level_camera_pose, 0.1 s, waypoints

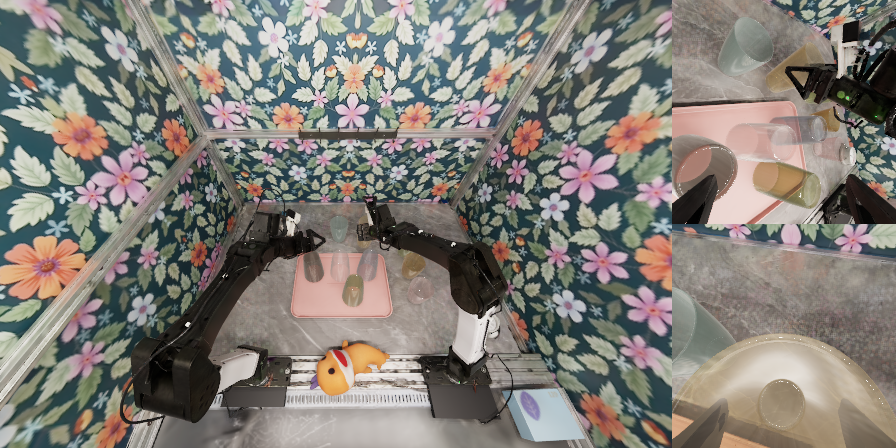R 131 690 529, -22 73 64, 97 8 25, 78. L -80 570 377, 67 59 46, 71 -68 -16, 92. Camera 803, 0 78 63, 100 0 0
R533673382478573564597508525078 L480643344567559546571432484092

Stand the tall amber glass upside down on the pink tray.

R528650376451557566586547523065 L483629343583524551534406490093
